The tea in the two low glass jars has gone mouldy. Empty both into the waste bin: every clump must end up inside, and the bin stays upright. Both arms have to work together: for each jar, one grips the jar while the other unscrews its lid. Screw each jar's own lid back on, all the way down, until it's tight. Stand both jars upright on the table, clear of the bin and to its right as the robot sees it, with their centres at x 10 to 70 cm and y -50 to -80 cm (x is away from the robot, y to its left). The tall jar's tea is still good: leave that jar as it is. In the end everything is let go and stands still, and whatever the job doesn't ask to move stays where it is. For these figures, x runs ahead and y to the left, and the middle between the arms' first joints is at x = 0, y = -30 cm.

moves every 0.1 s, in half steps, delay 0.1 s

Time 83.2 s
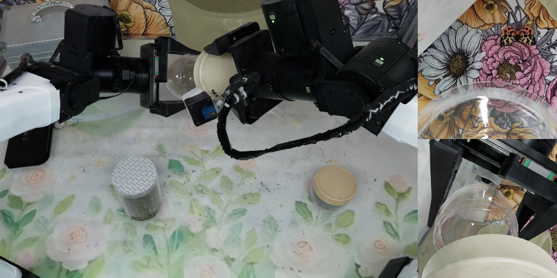C554 R501599353442556560466417544078 L495614365592530526503429571079

R482534519 L497490488
R484534518 L497492488
R485532516 L497490488
R489530514 L498490490
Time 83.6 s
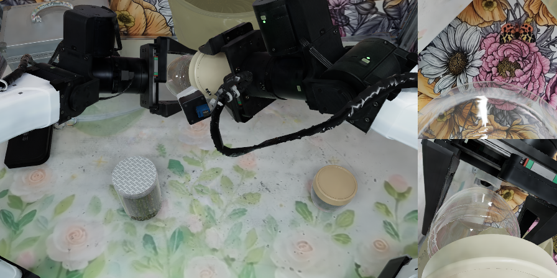C554 R500601355442556560466417544078 L495614364592529526502429570079

R492528510 L499494494
R494528507 L500500496
R494528507 L500504500
R494528507 L500504500
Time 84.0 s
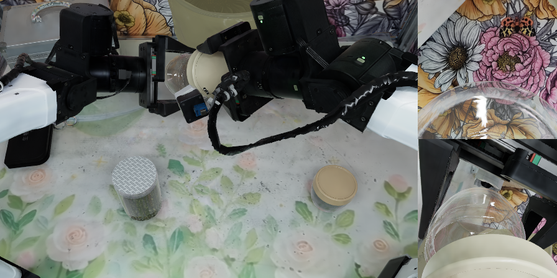C554 R499601355442555560466417544078 L495612363593527524503428570079

R496528506496500495490 L500504500
R495524504 L500504500
R499516503 L500504500
R501504502
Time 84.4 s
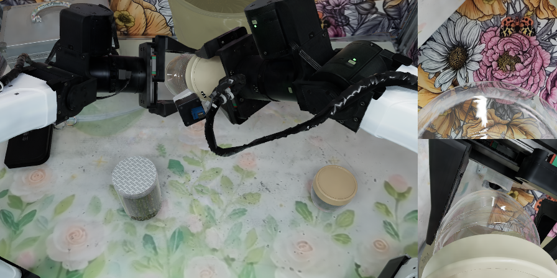C554 R498604356443557559465418546078 L495612363593527524503429570079

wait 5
R500500500
hold
hold
R497504503
R496504506
R491508509
R490512511
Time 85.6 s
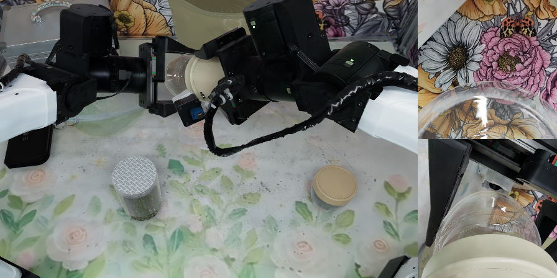C554 R498605356443557559465418545078 L495612363593527524503429570079

R492510510
R491510509
R493508508
R492508510
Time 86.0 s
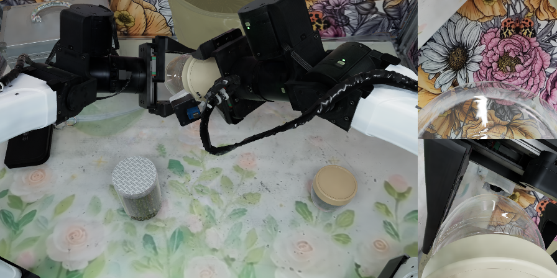C554 R497606357443557559465418546078 L495612363593528525503429570079

R492510510
R491506509
R494502507
R495500504
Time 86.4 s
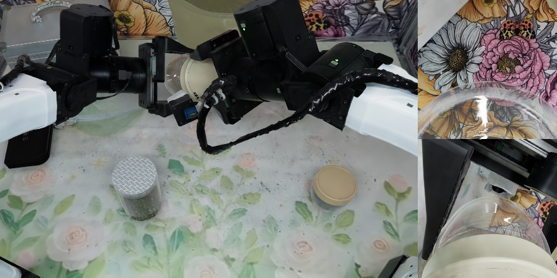C554 R496607358443558558464419546078 L495613364593528525502429570079

R497500503
R497500503
R497500503
hold
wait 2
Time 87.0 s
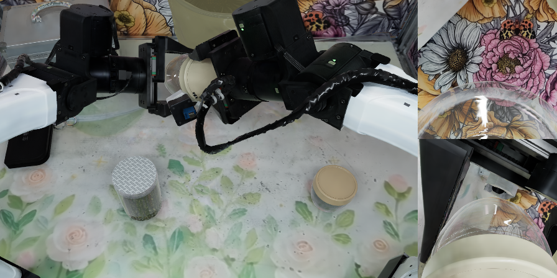C554 R496608359443558558464419546078 L495613364593528525503429570079

hold
hold
hold
hold
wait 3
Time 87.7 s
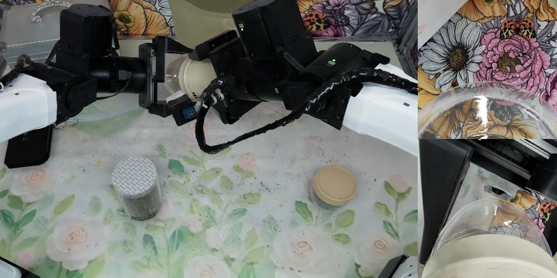C554 R496608359443558558464419546078 L495613363593528525503429570079

R495500504
R493504508
R490506511501498502490
R488508512
R488508512
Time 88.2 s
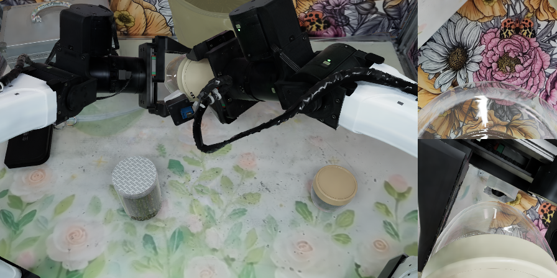C554 R495608360443558558465418546078 L495612364593528525502429570079

R488508508499496503490
R492508506506490493490
R492508502513482485490 L505500496
R491508500485506511490 L505500496
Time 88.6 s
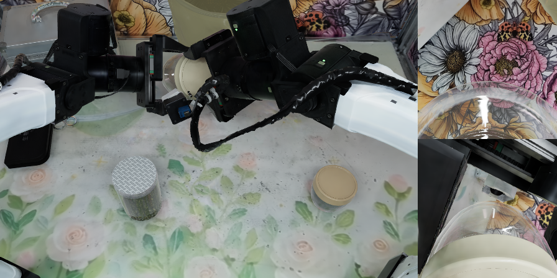C554 R494609361442557559463418543078 L494613365592528526501429571079

R493506499456534542490 L505500496
R493506499428558568490 L506498495
R493506499415572583490 L506498493
R493504499433554566490 L506498493
